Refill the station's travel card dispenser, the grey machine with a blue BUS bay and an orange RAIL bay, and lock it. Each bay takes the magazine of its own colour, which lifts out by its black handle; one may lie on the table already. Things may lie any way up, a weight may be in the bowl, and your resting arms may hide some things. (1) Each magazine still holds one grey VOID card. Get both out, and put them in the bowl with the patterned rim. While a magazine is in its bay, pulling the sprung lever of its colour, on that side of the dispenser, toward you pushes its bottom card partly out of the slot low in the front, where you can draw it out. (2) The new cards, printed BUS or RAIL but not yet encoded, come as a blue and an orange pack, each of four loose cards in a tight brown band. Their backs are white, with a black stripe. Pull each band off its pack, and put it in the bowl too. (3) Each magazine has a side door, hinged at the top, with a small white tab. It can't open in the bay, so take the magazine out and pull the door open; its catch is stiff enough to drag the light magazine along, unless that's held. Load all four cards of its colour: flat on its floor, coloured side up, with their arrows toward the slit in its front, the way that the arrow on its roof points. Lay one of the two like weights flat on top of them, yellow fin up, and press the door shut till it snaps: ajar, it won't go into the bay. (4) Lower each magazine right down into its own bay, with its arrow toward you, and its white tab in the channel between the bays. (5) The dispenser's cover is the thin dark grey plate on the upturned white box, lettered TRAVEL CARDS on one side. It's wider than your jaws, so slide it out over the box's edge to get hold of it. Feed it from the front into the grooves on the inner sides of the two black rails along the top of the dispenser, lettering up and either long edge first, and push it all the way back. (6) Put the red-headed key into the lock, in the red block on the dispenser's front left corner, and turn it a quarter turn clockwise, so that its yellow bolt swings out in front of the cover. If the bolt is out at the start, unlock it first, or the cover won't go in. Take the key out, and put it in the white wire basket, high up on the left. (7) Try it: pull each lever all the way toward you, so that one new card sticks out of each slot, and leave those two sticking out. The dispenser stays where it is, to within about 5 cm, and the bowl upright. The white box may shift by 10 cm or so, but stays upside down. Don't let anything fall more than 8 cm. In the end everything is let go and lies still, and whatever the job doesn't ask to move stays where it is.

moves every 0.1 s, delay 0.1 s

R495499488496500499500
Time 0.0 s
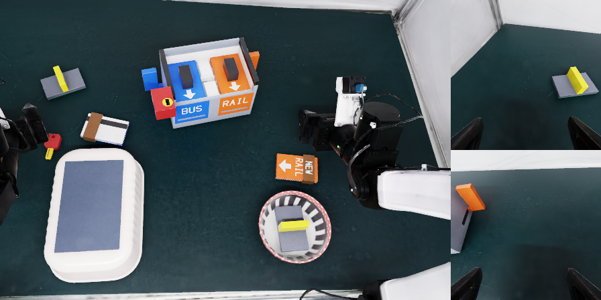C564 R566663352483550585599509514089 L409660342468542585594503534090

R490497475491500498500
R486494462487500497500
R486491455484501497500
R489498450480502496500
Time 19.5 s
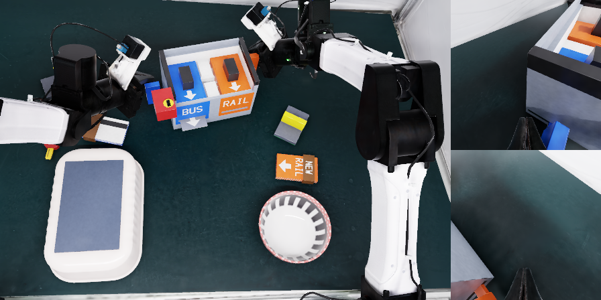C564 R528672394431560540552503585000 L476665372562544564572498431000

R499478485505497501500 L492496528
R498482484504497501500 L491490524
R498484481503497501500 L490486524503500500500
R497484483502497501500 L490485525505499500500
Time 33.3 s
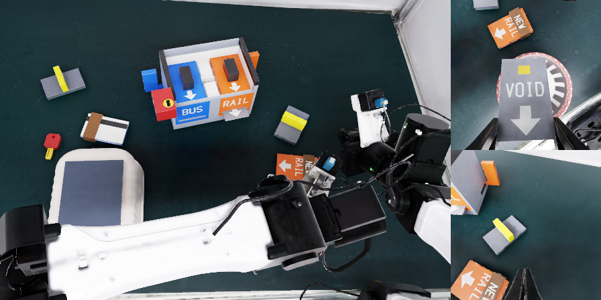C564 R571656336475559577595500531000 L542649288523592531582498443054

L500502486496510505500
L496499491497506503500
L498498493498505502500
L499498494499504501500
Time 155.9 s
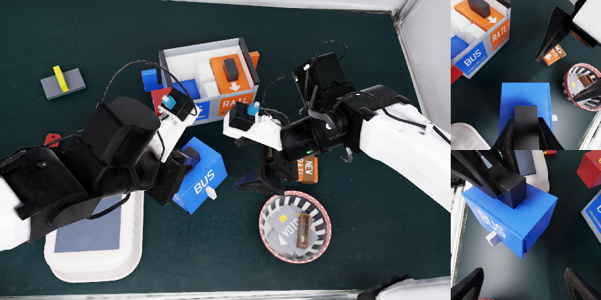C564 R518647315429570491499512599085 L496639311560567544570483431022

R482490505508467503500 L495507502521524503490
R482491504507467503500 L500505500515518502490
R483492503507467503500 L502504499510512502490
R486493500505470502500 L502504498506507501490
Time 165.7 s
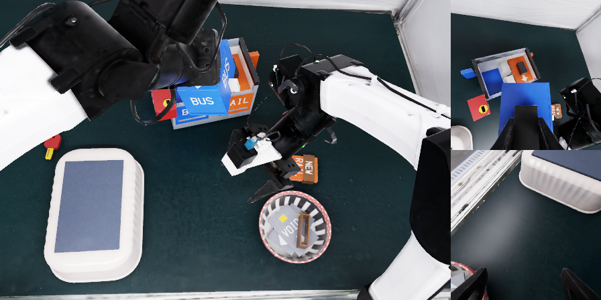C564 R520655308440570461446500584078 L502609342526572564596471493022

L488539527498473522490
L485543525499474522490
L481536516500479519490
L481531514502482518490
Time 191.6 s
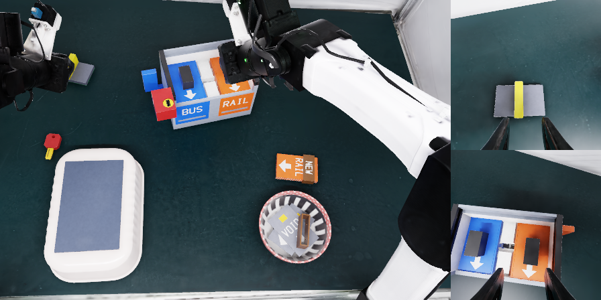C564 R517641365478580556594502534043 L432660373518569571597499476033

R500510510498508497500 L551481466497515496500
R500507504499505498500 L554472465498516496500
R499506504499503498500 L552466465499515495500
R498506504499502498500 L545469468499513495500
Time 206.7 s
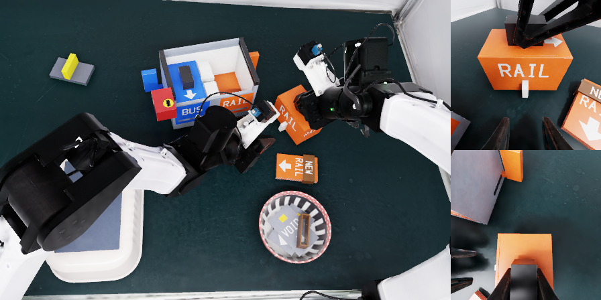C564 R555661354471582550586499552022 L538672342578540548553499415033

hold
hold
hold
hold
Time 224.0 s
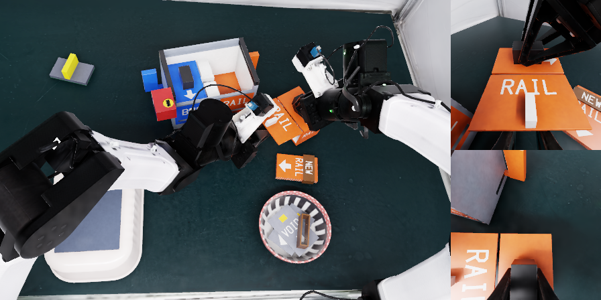C564 R554661354470581550585499553022 L536665342579538549553500415020

L506477502501500497500
L505481501501500497500
L505484501
L504485500
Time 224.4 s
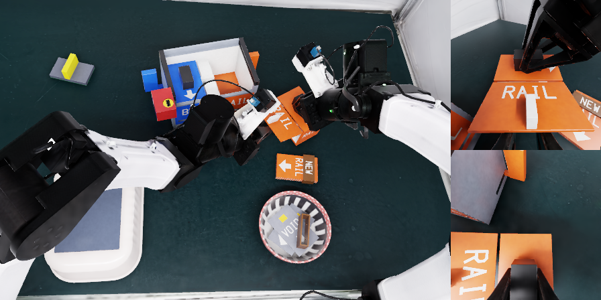C564 R554661354470581550585499553022 L537663343579537549553500415020

L504485500
L504486500
L503488501
L502494501
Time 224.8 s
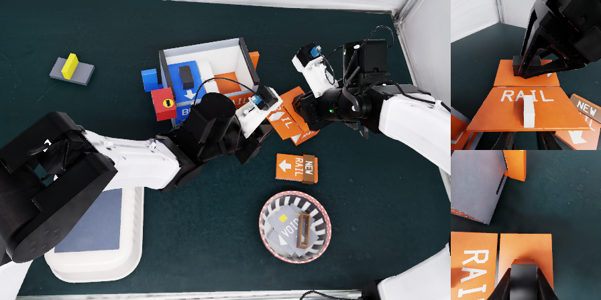C564 R554661354470581550585499553022 L538659343580535549553500415020

hold
L499503500
L499503500
L499503500
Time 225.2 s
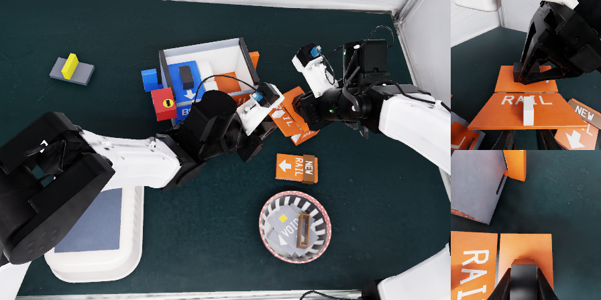C564 R554661354470581550585499553022 L538659343580535549553499415020

L499503500
L499503500
L499503500
L499503500
L499503500
L499503500
L499503500
L499503500
L499503500
L499503500
L499503500
L499502500
L499503500
R500500500500500500514 L499502500
R500500500500500500513 L499502500
R500500500500500500512 L500502500
L500502500
L500502500
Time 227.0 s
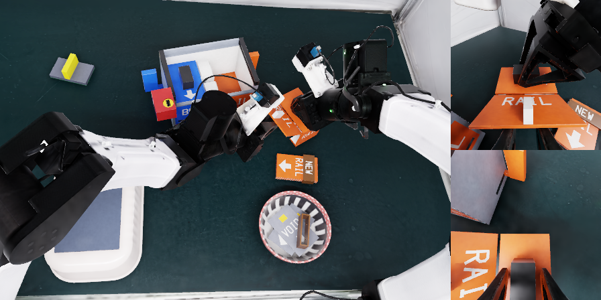C564 R554661354470581550585499553034 L538659343580535549553499415020

L499502500
R503496498 L487502494
R505491495 L475503489
R507488492 L469495480496503499506
R507487489499501500500 L471475479495507496506
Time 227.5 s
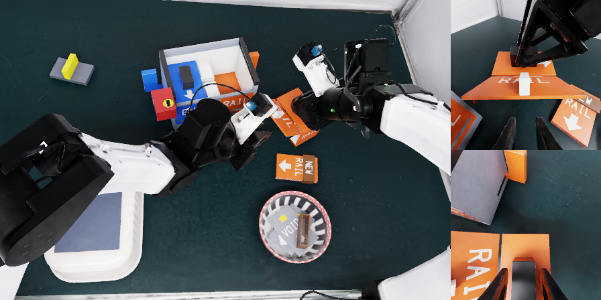C564 R554658354469580551585499553034 L532666338578542547553497415022

R509489488 L476457477491513493500
R508491487497501499500 L478455471486518493500
R508496487496498499540 L479465465482521495500
R508499487495496499540 L478478459478522497500
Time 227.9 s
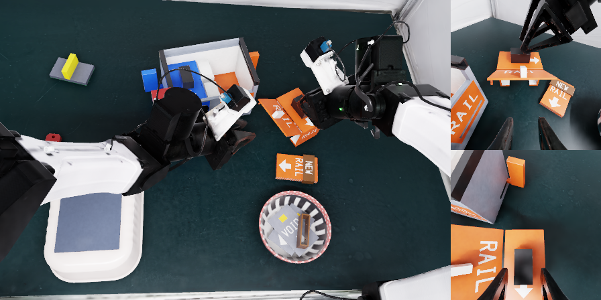C564 R556653351469580552585499552053 L524651333585539535543487411026

R508504489495493498523 L476486454476523499500
R507505492495490497500 L475486451474524499500
R506504493496488497500 L474482451474524499500
R506504494496487498500 L474479452475525498500
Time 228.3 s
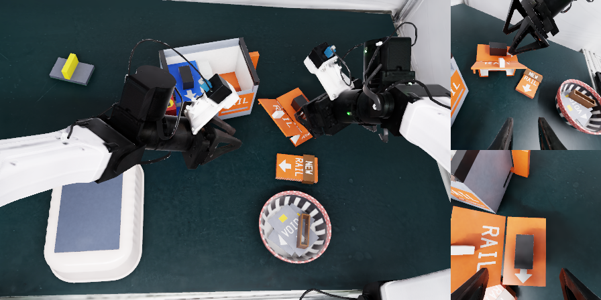C564 R559654348468582547581499558075 L516646323590542510526467409026

R507506491495486498500 L475475454477524498500
R507509489494485498500 L476471456479524496500
R507509486494484498500 L473468453478524496500
R507508484495483499500 L471466451476525495500
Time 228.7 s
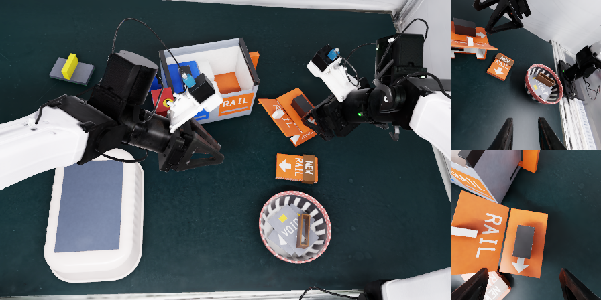C564 R561653346464583542574498568075 L509641314590541485509448415026

R507508481495482499500 L473468454478522495500
R507507480495482499500 L475472458479520495500
R507508476495479499500 L483485467482514497500
R507508473495476500500 L489493476485509498500
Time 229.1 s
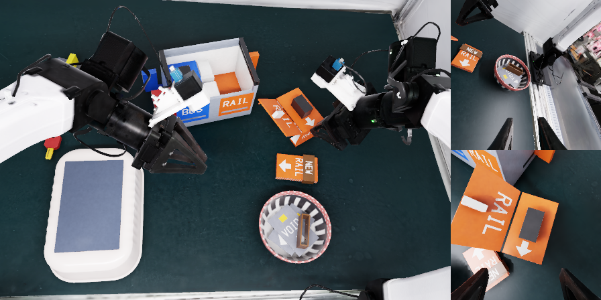C564 R564654341460585535562497578075 L503632305586535463492437423026

R507513467495472500500 L493495483489505498500
R505518462495468500500 L497493490492503497500
R499527460496466500500 L499493495494501496500
R494535460496464501500 L500493497495501496500
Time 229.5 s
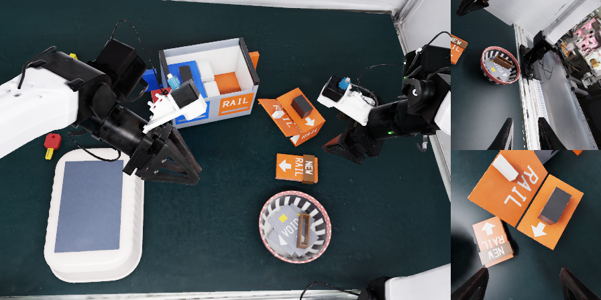C564 R568657334455586524540495592075 L501632301585533459490433426026

R489539464495469502500 L500495498495500497500
R488537470495475503500 L500497499496500498500
R491524479495484503500
R494514487496490503500
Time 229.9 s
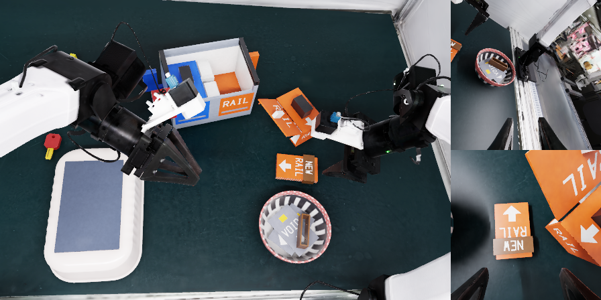C564 R566666327451586511515496599075 L501631301586529457488431429026

R495508491496495503500
R495507492495497503500
R496507491495498503500
R496507491494499503500
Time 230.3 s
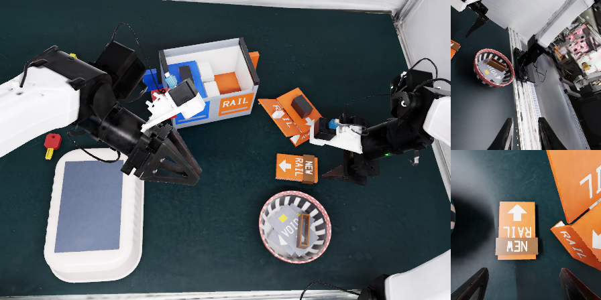C564 R566666327450586511511494599075 L501631301586528457487430429026

R496506492495499503500
R497504492495500502500
R498502494497500501500
R499501495
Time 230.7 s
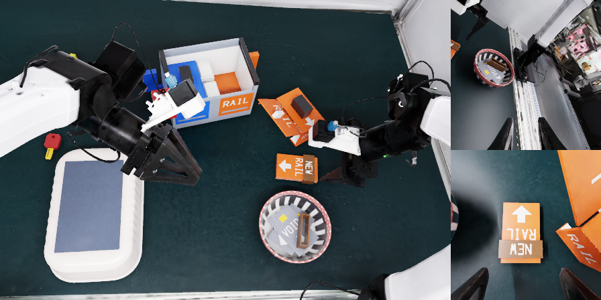C564 R565668325448585507510498599075 L501631301586528457487430429026

R499501497
R500500498
hold
hold
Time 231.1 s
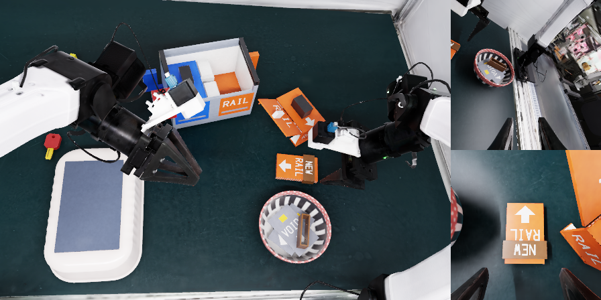C564 R565668325448585506510499599075 L501631301586528457487430429026

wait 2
R496506501
R492512502
R492512503
R493513506
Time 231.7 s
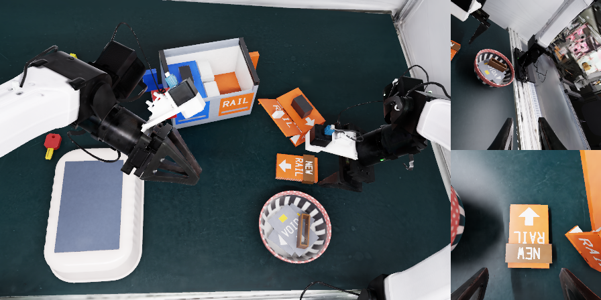C564 R563670323448585504509501600075 L501631301586528457487430429026

R495512508
R494513508
R495511508
R496510508
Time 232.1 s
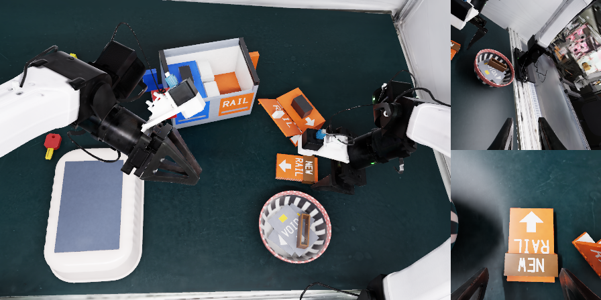C564 R561674323448585504509501600075 L501631301586528457487430429026

R496509508
R496509507
R496510507
R497508506
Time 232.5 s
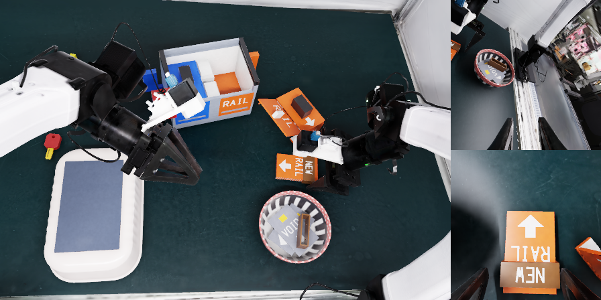C564 R560676324448585505510500600075 L501631301586528457488430429026

R498505506
R499503506
R500502506
R500502505
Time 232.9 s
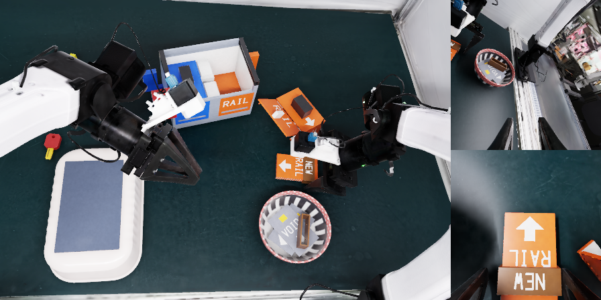C564 R559677324448585505510500600075 L501631301586528457488430429026

R500502505
R500502504
R501501502500500500460
R501500502500500500460
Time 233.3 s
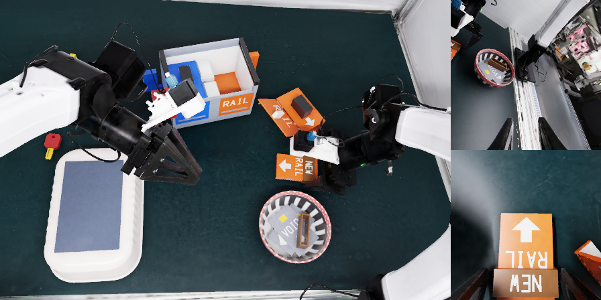C564 R559677325448585506510499599059 L501631301586528457488430429026

R501500501500500500460
R501500501500500500460
R501500501500500500460
hold
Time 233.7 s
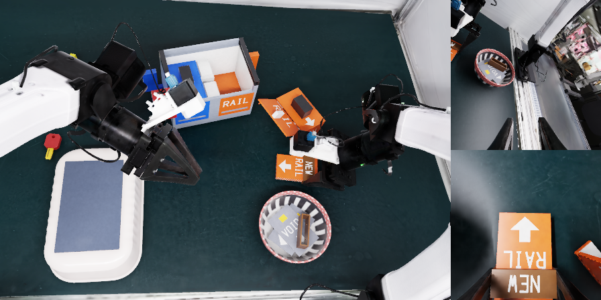C564 R559677325448585506510499599059 L501631301586528457488430429026

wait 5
R500488500
R500476500 L500500500501500501500
R494461496503495497490
R487449492507491494490
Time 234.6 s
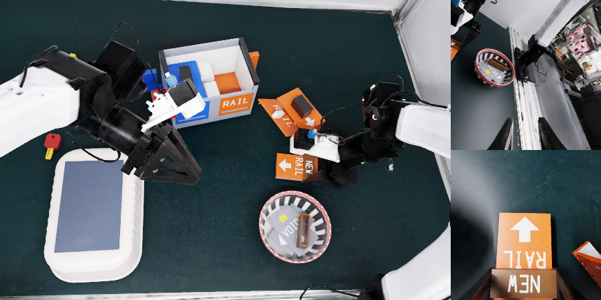C564 R559675325448585505510501599059 L501631301586529457488431429026

R479446486510485492490
R474451481511482490490
R474460478511480489490
R475465477511480487490
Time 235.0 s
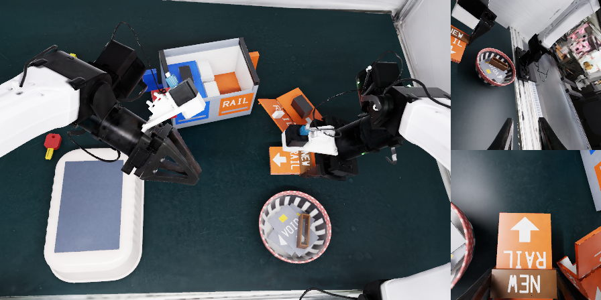C564 R550660321453588506492489599059 L501631301586530457488431429026

R474464479514478486490
R472463480517477485490
R470464480519476485490
R471466480519476485490
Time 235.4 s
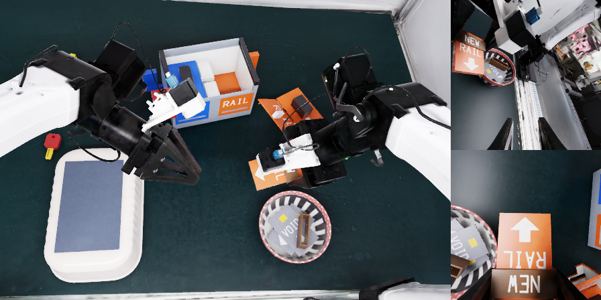C564 R538650314462592507464478591059 L501631301586530457489431429026

R474469483519477485490
R476470486519479485490
R476470487520479486490
R475468487521479486490
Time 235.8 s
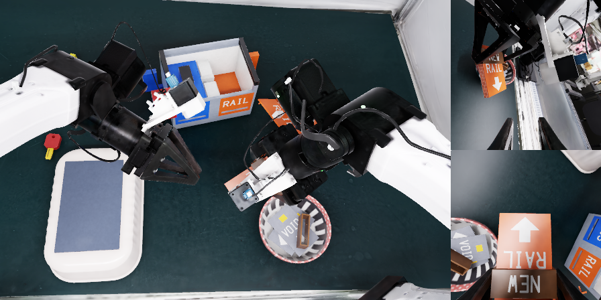C564 R527643306473595512437473573059 L501631301586530457489431429026

R476468489520480487490
R478468491519481488490
R484474495517485489490
R488479496514487490490
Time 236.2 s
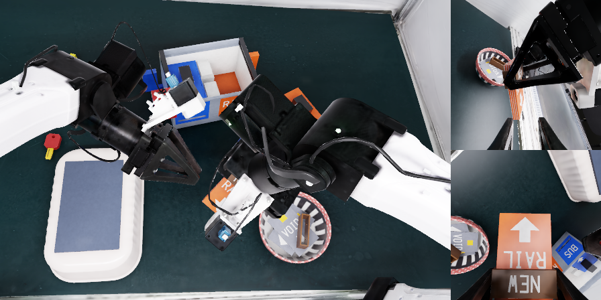C564 R517635300478595522419470551059 L501631301586530457489431429026

R496486500511493493490
R501489503508497496490
R504491505506499498490
R503492505505500500490
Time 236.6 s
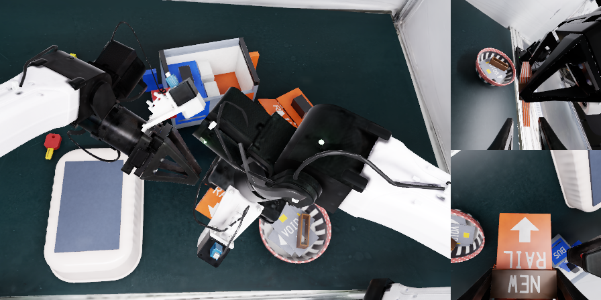C564 R516633298482595525414473544059 L501631301586530458488431429026

R501491505505500501490
R500491505505500501490
R500492504504500501490
R499492503503499502490
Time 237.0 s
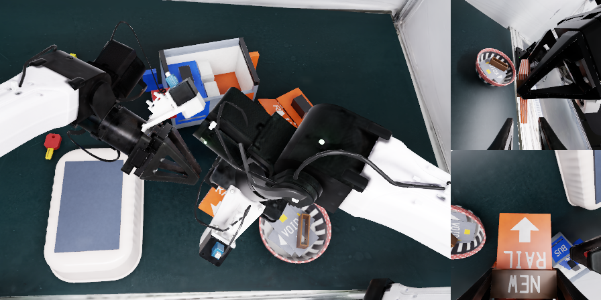C564 R516632299483595527414473543059 L501631301586530458488431429026

R499494501
R499495500
R499496500
R499498500
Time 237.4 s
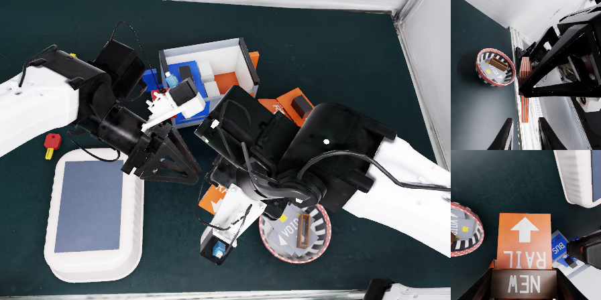C564 R516631299482594528414471542059 L501631301586530458488431429026

hold
hold
hold
hold
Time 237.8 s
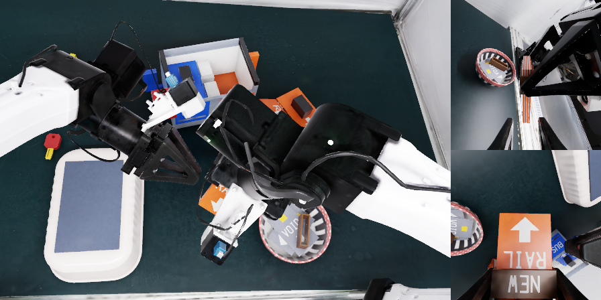C564 R516631299481594528414470542059 L501631301586530458488431429026

hold
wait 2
L506502496500501499500
L512503493
L511504493
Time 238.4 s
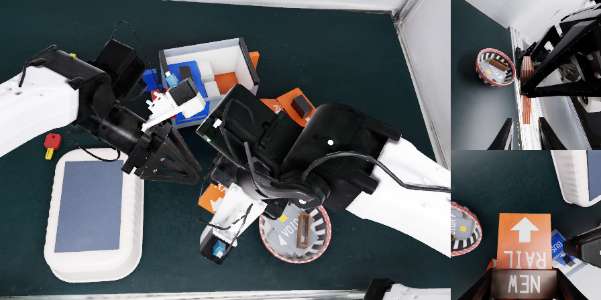C564 R516631300481594529414470542059 L502631301586530458488431428026

L512506491
L511507494
L511508494
L509507496
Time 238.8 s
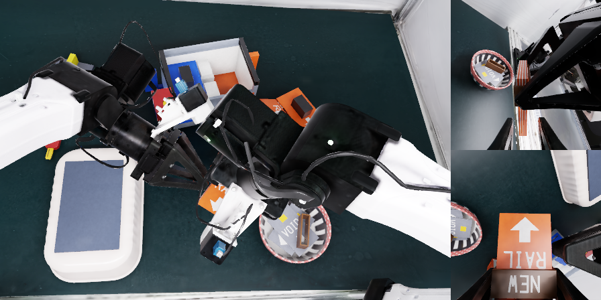C564 R516631300481594529414470542059 L505631298585529457488431429026

L509507496
L508507497501500499500
L509508495
L508508495
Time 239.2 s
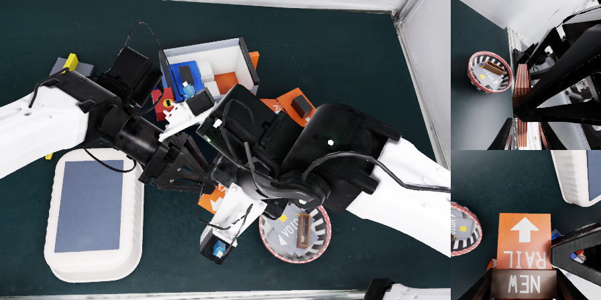C564 R516631300481594529414470542059 L508632298586528457487431429026

L506507496
L504505498
L502505499
L501505499
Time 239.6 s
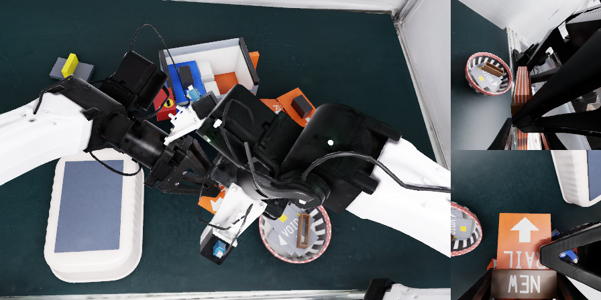C564 R516631300481594529414470542059 L509632297586528457487431429026

L500506498
L500506498
L500505498500501500474
L501503499500501500474
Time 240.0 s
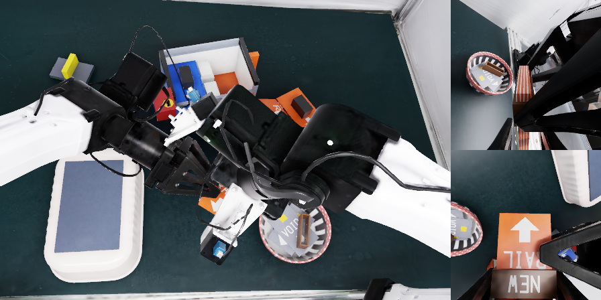C564 R516631299481594528414470542059 L509634297586529457488431429010

L501501499500501500490
L501500499500501500491
L501500499500501500491
hold
hold
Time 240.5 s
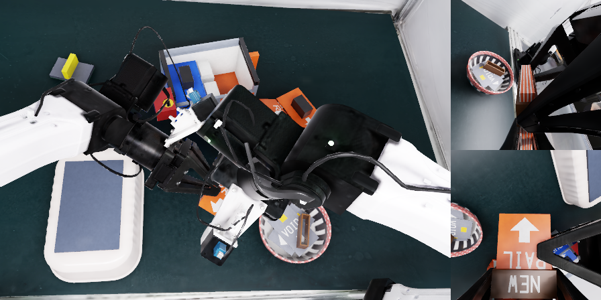C564 R516631299481594528414470542059 L509634297586529457487431429010

hold
hold
R503496506503502499490 L499505498498500502491
R506493511505503499490 L498510496496500504491
